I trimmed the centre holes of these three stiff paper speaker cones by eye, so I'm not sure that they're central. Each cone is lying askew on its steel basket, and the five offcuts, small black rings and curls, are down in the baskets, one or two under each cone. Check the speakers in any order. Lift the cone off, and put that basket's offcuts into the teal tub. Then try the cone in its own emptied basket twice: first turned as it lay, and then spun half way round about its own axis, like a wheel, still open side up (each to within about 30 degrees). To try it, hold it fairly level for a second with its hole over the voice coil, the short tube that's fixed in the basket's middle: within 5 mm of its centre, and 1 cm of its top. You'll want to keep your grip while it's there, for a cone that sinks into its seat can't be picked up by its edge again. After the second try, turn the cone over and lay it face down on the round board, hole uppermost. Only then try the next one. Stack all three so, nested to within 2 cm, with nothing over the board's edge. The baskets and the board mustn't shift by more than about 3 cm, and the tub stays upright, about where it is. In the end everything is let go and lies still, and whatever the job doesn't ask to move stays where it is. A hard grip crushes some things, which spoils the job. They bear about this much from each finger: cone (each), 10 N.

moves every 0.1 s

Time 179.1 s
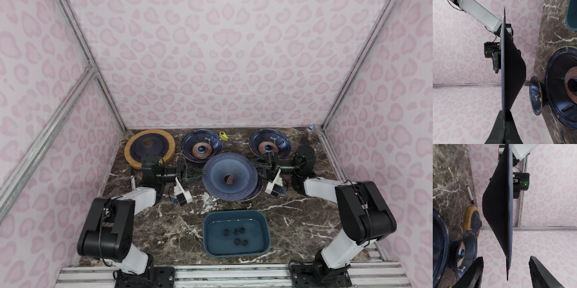C550 R528666363400500503500400499049 L489666355600500505500600501002

R500501500499499500460
R500501500499499500460
R500500500500499500474
R501499499501499500494
R501498499
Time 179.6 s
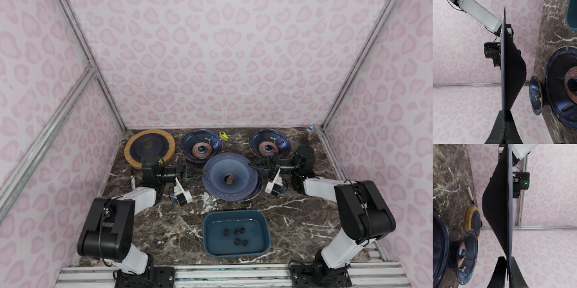C550 R528666363400500503500400500002 L489666355600500506500600501002

hold
hold
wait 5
L500500500500500500524
L500500500500500500524
L500500500500500500513
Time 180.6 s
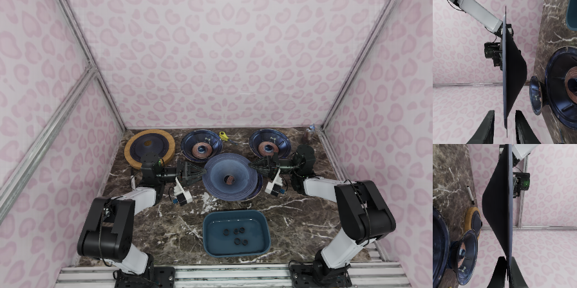C550 R528667363400500502500400500002 L489666355600500506500600501025

hold
hold
hold
L488500506500496500513
L477500513500492500513
L468500517500488500519
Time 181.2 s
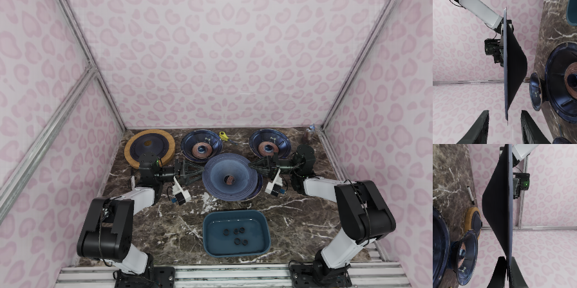C550 R528667363400500502500400500002 L485666357599500510500600501040

L465501519499487500513
R511502511500511499500 L477501512499491500507
R523505522499521499500 L488501506499496500500
R533507529499529499500 L496501502
R536511533498534499500 L497501501
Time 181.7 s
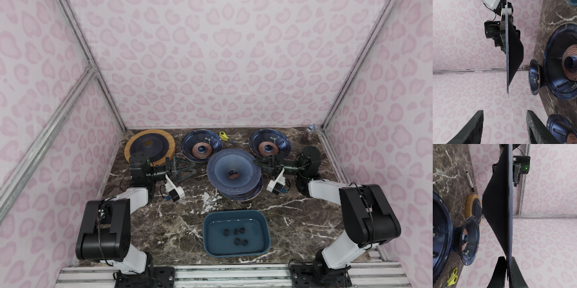C550 R534667368402501519499400500002 L479666361598500519500600501049

R535512534499535499500 L498501501
R535510536500536498500 L498501501
R538508537501537498500 L499501500
R540507537501538499500
R541510536500538499500 L499501500
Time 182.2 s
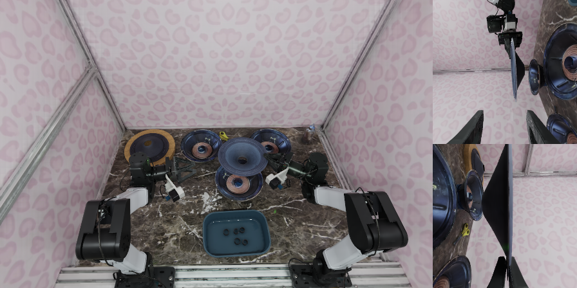C550 R546672380418505557497400504002 L479666361598500519500600501049

R543510536500538499500 L499501500
R546510538501537499500
R549511538502536499500
R551518539501535499500
R552525540500534500500
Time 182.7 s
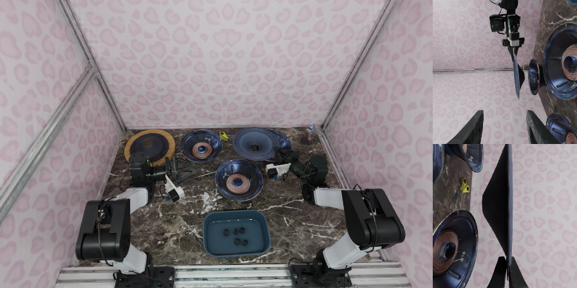C550 R561677393447508584496400507002 L478666361598500519500600500049

R553526540500533500500
R553521541503532500500
R545515534505527500500
R537514527506522500500
R525516515506515501500
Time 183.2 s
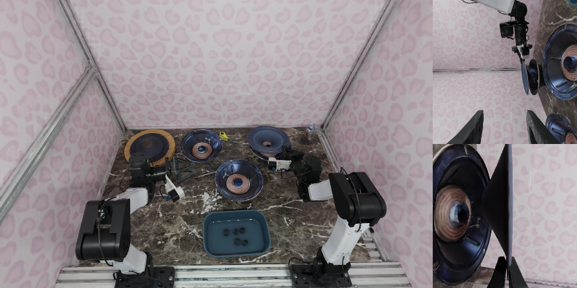C550 R575690405475513596496401512002 L478666361598500519500600500049

R516517509506510501500
R511514505506506501500
R508510503506504501500
R506506502506503501500
R505505502506503501500
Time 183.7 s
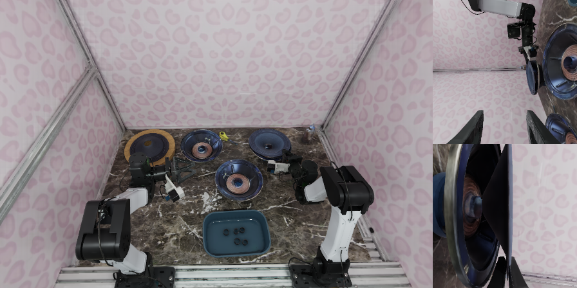C550 R578699407479512597496401511002 L478666361598500519500600500049

R505504501505503501500
R505504501505503501500
R505502501504503501500
R505503501504502501500
R505502501503502501500
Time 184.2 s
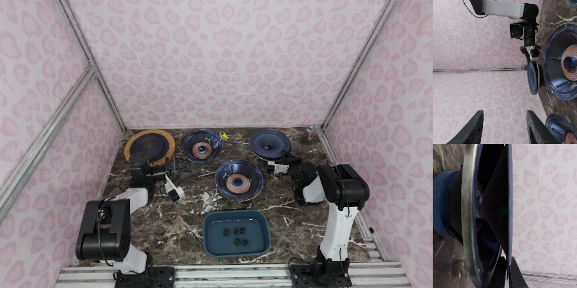C550 R578700407479510597496401509002 L478666361598500519500600500049

R504502501503502501500
R504501501502502501500
R504501501502502501500
R504501501502502501500
R504501500502502501500
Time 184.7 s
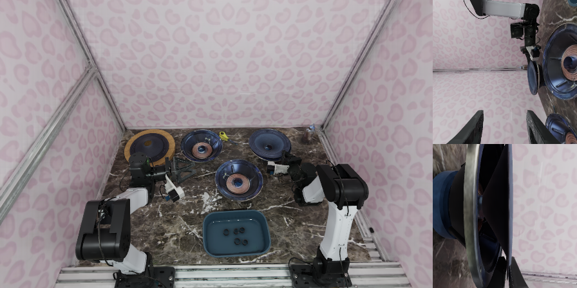C550 R578701407479509597497400509002 L478666361598500519500600500049

R504501500502502501500
R504500500
R504499500
R504498501
R502499500
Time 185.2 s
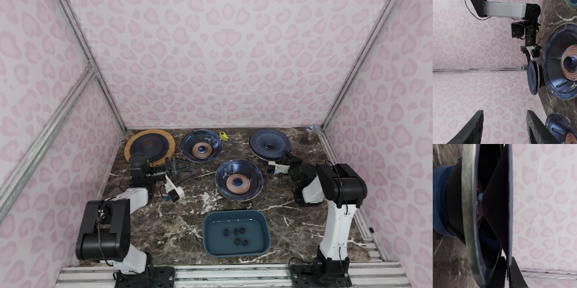C550 R579701407482507598497400507002 L478666361598500519500600500049

hold
R498500500
R498501500
R498501500
R498501500
R498501500
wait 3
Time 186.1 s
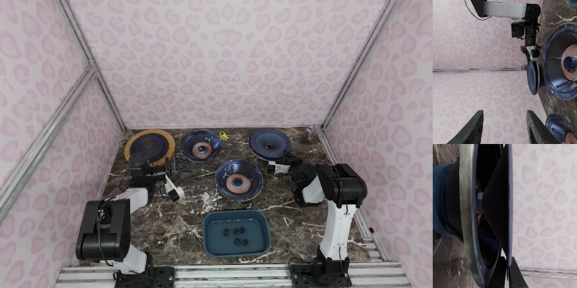C550 R579701407482507598497400507002 L478666361598500519500600500049

hold
hold
hold
hold
hold
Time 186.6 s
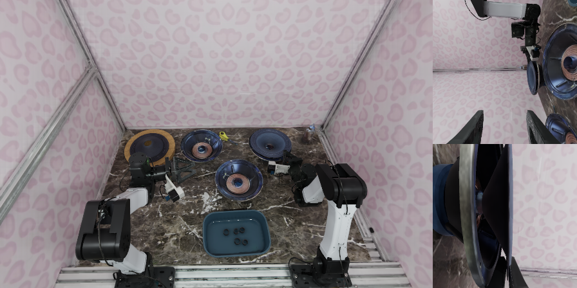C550 R579701407482507598497400507002 L478666361598500519500600500049

hold
hold
hold
R500494500
R500487500
R500470499
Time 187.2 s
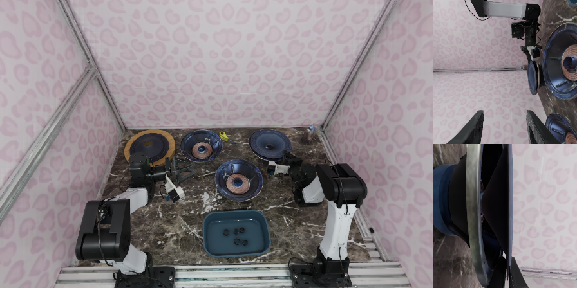C550 R579701407482509598497400509002 L478666361598500519500600500049

R500452499
R497441496502498500500
R494443492501495500500
R483461482498486500500
R471475473497477500500
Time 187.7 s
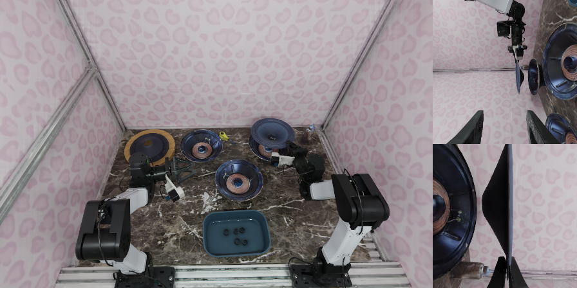C550 R577680405476504597497400503002 L478666361598500519500600500049

R461484463497469500500
R454491454497464500500
R450491449498461500500
R448488447499459500500
R447486445500458500500
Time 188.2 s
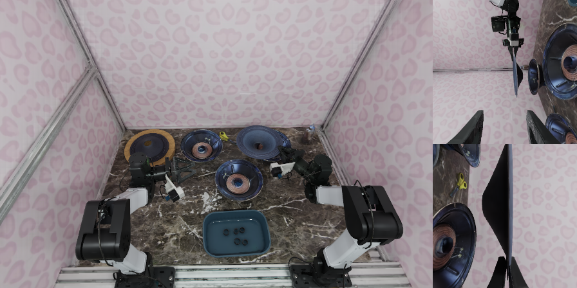C550 R562675392439504579498400503002 L478666361598500519500600500049

R446486443501457500500
R447487441500457500500
R448487440501457500500
R450484441501457500500
R453480443502459501500
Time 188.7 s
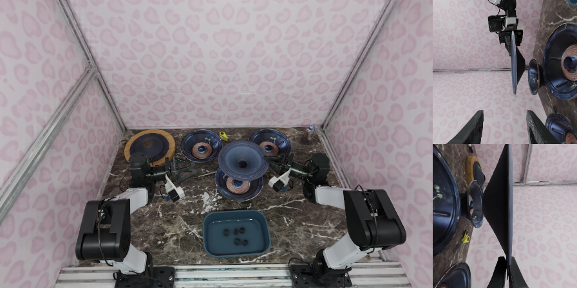C550 R543671374409502541498400502002 L478666361598500519500600500049

R459482451502467501500
R465486457501475501500
R472490468500485500500
R477491476500493500500
R486492485500497500500
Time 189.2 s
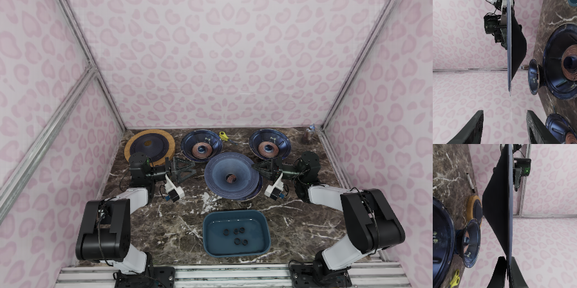C550 R530667362401501516499400500002 L478666361598500519500600500049

R493495491
R499498495
R500499496
R500499495
R500499495
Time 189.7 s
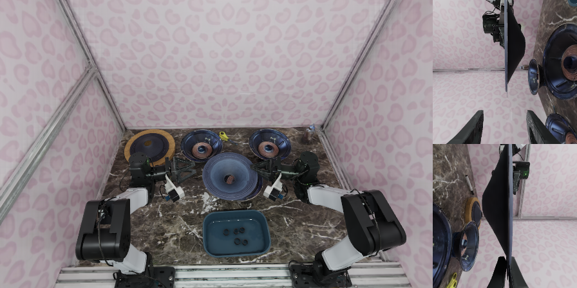C550 R529666361401501516499400499002 L478666361598500519500600500049

R500499495
R500501496
R500502498
R500502499
hold
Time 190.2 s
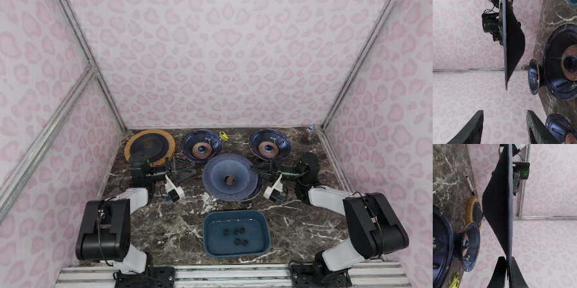C550 R529666360401501516499400501002 L478666361598500519500600500049

hold
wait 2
L507501495
L515501490500502499500
L519501487500503499500
L521499488500503499500
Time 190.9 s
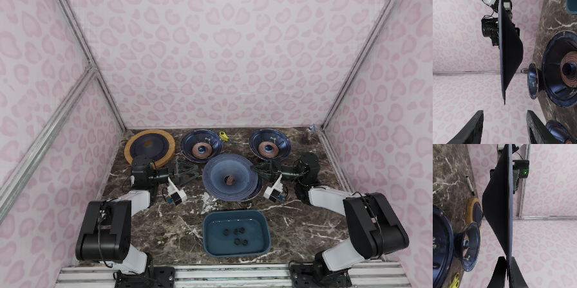C550 R529666360401501516499400501002 L482667358599500517501600499049

L514498492
L512498495
L511498498
L513499499499500499500
L510499500
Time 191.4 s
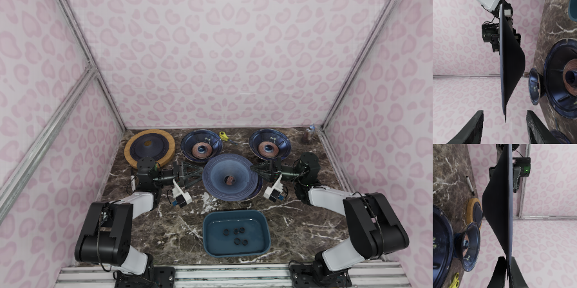C550 R529666360401501516499400501002 L486666356599499515501600500049

L509499501
L509501502
L511501502
L510502503
L507502504
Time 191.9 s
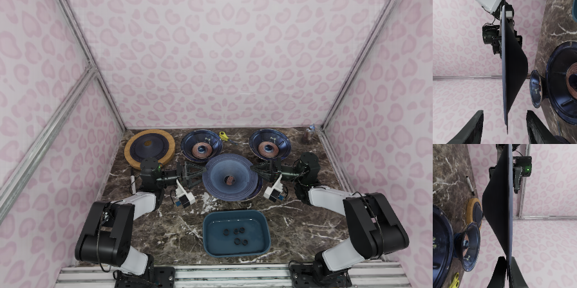C550 R529666360401501516499400501002 L489666355599499515501600500049

L504502504
L503502504
L503502503
L503502503
L503502503
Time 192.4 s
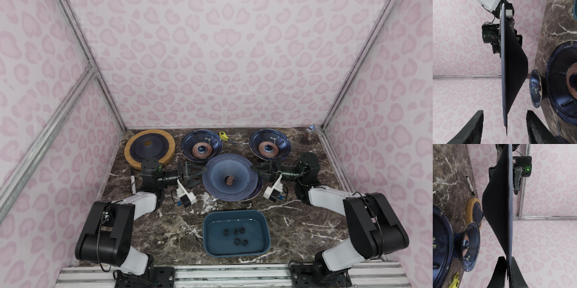C550 R529666360401501516499400501002 L490666356599499515501600500049

L502501503
L501499502
L500498501
L500498501
L500498501
hold
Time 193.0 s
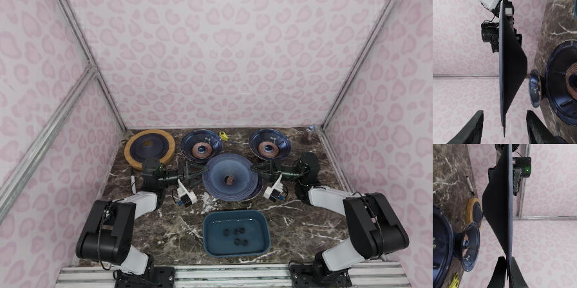C550 R529666360401501516499400501002 L490667356599499516502600499049

hold
hold
hold
L500500500501500500460
L500500500501500500460
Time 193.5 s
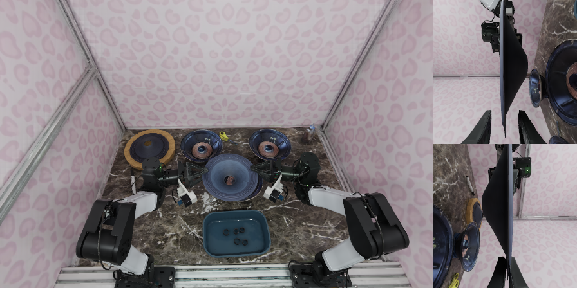C550 R529666360401501516499400501002 L490666356599499516502600499021

L500500499501500500474
L500500499500500500495
hold
hold
hold
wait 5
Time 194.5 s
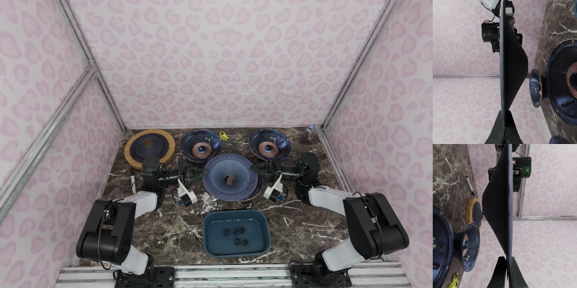C550 R529666360401501516499400501002 L490666356599498516502600500002

L500500499500500500511
L500501499500500500511
L500500500500500500506
hold
hold
hold
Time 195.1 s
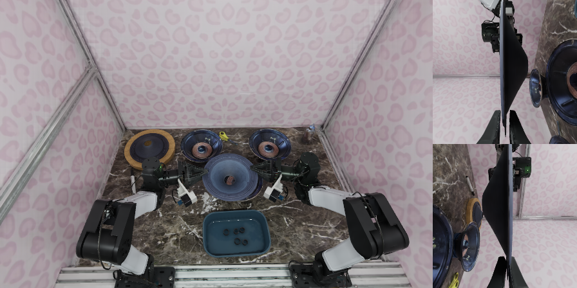C550 R529666360401501516499400501002 L490666356599498516502600500012

L500500499500500500493
L500501499500500500493
L500501499
hold
hold
hold
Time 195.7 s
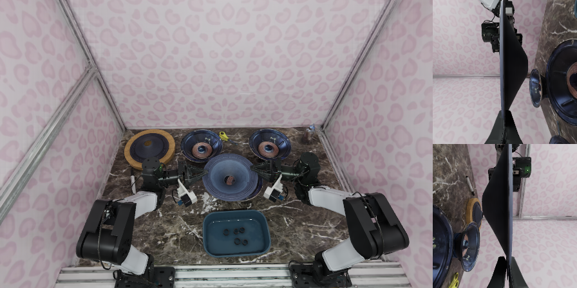C550 R529666360401501516499400501002 L490666356599498516502600500002

hold
hold
hold
hold
R500500501500500500524
R500500501500500500524
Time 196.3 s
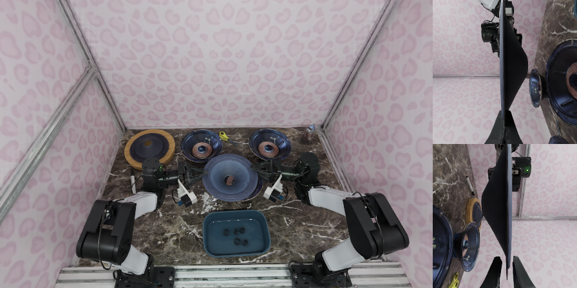C550 R529666360401501516499400500018 L490667356599498516502600500002

R500500501500500500514
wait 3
R510500509500506500500
R521500519500513500500
R529500525500518500500
R533500527500521500500
